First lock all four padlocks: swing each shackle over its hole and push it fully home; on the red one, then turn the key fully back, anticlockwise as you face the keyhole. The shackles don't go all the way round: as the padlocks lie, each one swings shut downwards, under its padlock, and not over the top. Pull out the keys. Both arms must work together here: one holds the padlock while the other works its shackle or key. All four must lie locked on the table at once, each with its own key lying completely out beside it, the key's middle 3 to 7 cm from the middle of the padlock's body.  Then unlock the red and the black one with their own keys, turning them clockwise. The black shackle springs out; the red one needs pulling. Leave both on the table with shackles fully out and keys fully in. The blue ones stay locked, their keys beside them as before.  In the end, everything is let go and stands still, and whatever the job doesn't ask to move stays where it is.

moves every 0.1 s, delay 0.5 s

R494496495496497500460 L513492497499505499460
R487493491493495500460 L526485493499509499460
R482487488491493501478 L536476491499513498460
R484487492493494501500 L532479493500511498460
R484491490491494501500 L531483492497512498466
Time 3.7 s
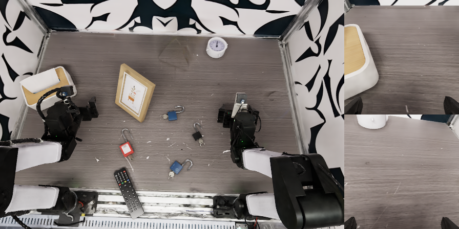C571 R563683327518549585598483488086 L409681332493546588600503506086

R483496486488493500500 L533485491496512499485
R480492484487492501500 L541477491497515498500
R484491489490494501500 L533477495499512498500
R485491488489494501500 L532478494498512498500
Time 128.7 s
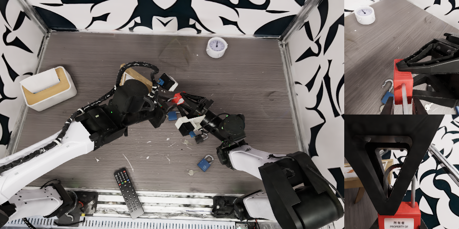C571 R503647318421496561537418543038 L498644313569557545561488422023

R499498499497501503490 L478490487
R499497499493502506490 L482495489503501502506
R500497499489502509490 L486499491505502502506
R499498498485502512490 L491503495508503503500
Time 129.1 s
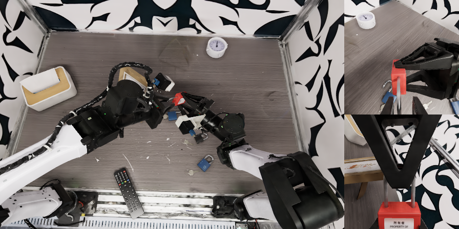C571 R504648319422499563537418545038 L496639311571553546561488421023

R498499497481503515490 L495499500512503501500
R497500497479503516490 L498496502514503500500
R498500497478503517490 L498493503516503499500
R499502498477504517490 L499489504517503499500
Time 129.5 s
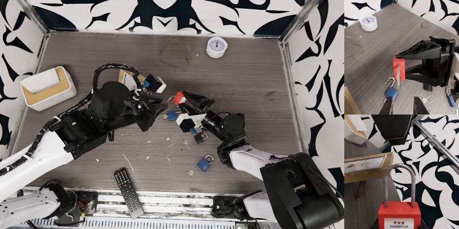C571 R505647320424498566543424548038 L490637307571553547559492420029

R499503498477504518490 L499488505518502499500
R499503497477504518490 L499488505518502499500
R499503497478504519490 L499489505519502499500
R499503497478504519490 L500489504519501499500
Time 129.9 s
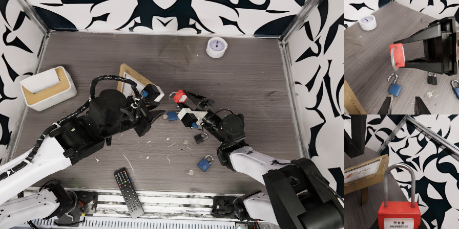C571 R504645320427498568554438557038 L489640307572551548555500417029

R499502497478504519490 L500488504519501498500
R500503497478504519490 L500487504519501498500
R500502497479504519490 L501486503519501498500
R499502498480504519490 L501486503518501498500
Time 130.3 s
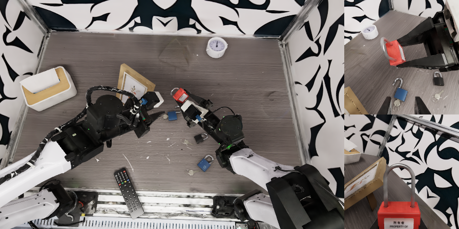C571 R504645320431500573568464564038 L489641307574543551551514415029

R499502498480504520490 L501486502518501498500
R499500498481505520490 L501487503518500498500
R499498498481505520490 L501488502518500498500
R498497498482505521490 L501488502518500498500
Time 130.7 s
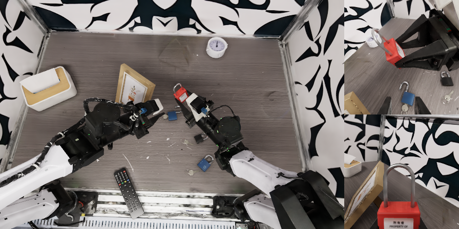C571 R504644320435501576575488565038 L489642307576537554548525416029

R498497499483505521490 L501490503518500499500
R498496500483505521490 L501491504518499499500
R498495500484505521490 L502494503517499499500
R498492500485505522490 L502496503517499500500
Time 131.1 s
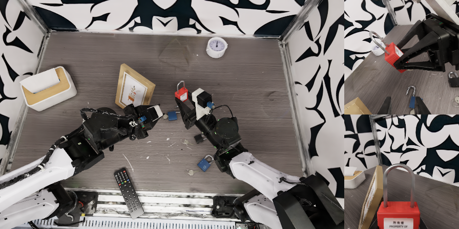C571 R505645320439504579579514560038 L489642306578528556545537419029

R498491500485505522490 L501495503516498500500
R498492500485505522490 L501494503517498499500
R498492500486506522490 L501493503517498499500
R497493499486506522490 L501495503516498499500
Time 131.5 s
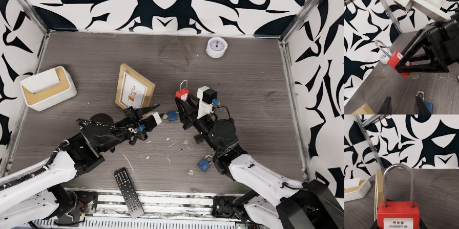C571 R505645320443507582576542549038 L489642306579518558543551426029

R497494499486506522490 L501494503516497499500
R498492500487506523490 L501493502516497498500
R499491501487506523490 L500493501516497498500
R498491500488506523490 L500493502516497498500
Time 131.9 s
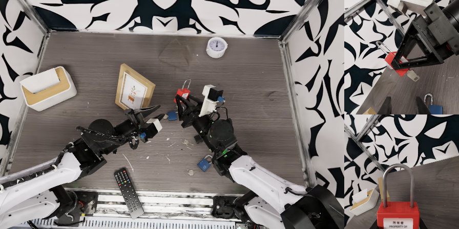C571 R505644320448508585568564536038 L489643306579511560542562434029

R498491500488506523490 L499493502516497498500
R497492499489506523490 L500493502516496498500
R498492500489506523490 L499494501516496498500
R498492500489507523490 L499493500516496498500
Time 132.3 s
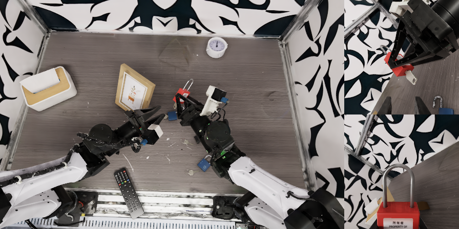C571 R505643320452509587556579523038 L490644306579504561541570442029

R498491500489507523490 L498493501515496498500
R498492500493505517490 L498492501511496497500
R499494500496502510490 L498491501507497497500
R498496499499501505490 L499492501504497497500
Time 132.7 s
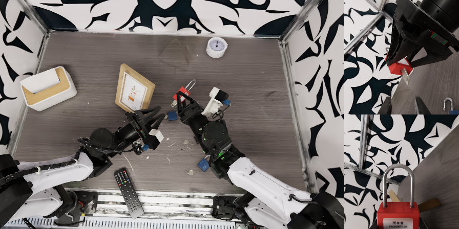C571 R505642320456510589538592508038 L490645306579495561541578453029

R497496499 L499496501501498497500
R497495499 L499499501
R496495499 L499501502
R496495499 L500502502
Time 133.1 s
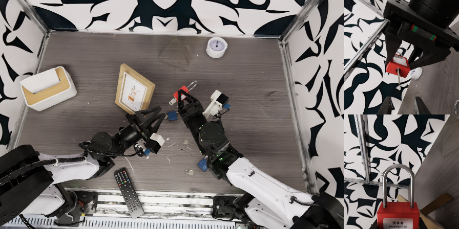C571 R505641320460511591521598498038 L490644306578488561542583464029

R497495499 L500503501
R498495500
R499496500
R499496500
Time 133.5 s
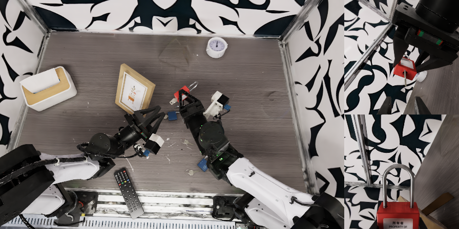C571 R505641320461511591519598496038 L490642306577485562544583466029

R500497500
R500498500
hold
hold
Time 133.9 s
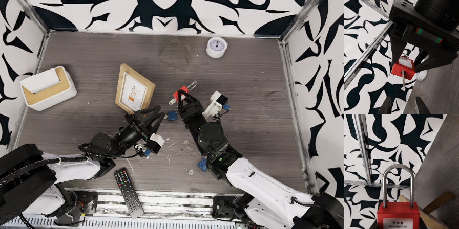C571 R504641320460511591519598497038 L490643306576485563544583466029

hold
hold
hold
L507497507500500501493
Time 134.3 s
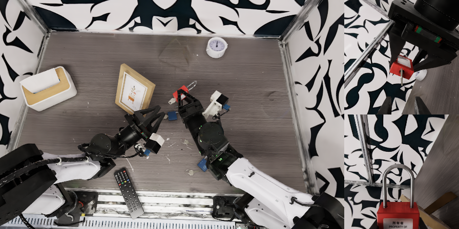C571 R504640320460510591519598498038 L490643306576485563545583466029

L513495512500499501493
L515494514
L515495514
L513499512
L512500512
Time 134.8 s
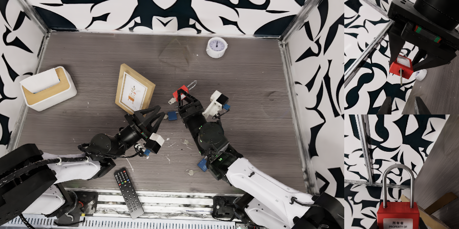C571 R504640320460509591519598498038 L490643306576485563545583465027

L510499510
L509499509
L509499509
L510499510
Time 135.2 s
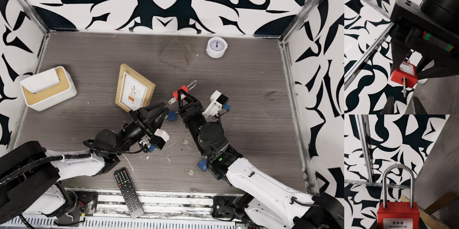C571 R504640320460509591519598498038 L494641310576484563545582466023

L510499510
L508499508
L505499506
L504500504
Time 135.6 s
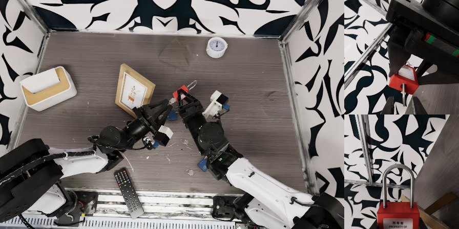C571 R504640320460509591519598498038 L496640312576484563545582466023

L503499504
L503499504
L503499504
L502499503
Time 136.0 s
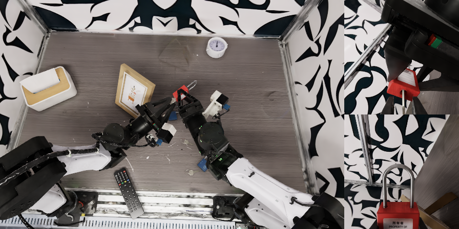C571 R504640320460509591519598498038 L498640313576485563545582466023

L501500502
hold
hold
hold
hold
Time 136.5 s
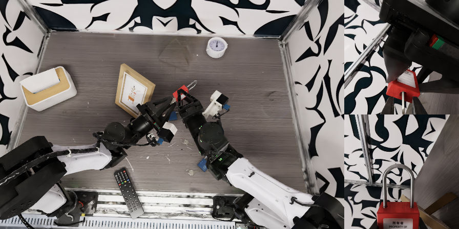C571 R504640320460509591519598498038 L499640314576485563545583466023

L500499500501500500477
L500499500501500500477
L500499500501500500493
hold
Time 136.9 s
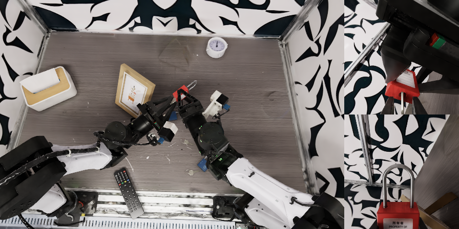C571 R504640320460509591519598498038 L499641314576486563544583465023

hold
hold
L500499500494502494499
L500498500488503489499
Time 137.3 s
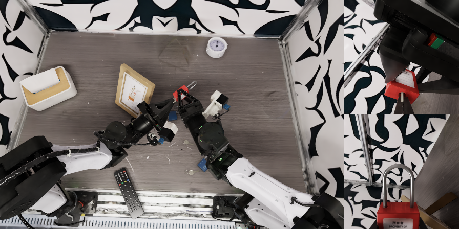C571 R504640320460509591519598498038 L499641314576486563544583466002

L500498500483504484499
L500499500480505481499
L500499500478505480499
L500498500478505479499
L500498500477505479499
L500498500477505479499
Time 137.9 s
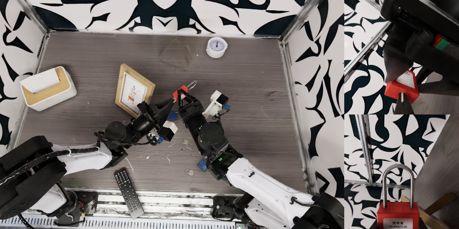C571 R504640320460509591519598498038 L499641314576486563548578459002

L500498500477505479499
L500498500477505479499
L500498500477505478499
L499498500477505478499
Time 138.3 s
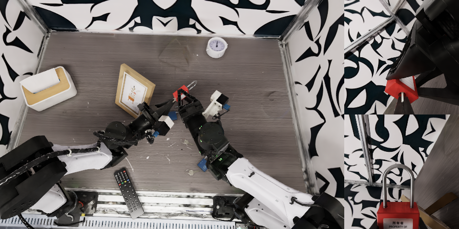C571 R504640320460509591519598498038 L499641314576486563559556442002

L499498500478505479499
L499498500478505480499
L499498500481504482499
L499498500482504484499
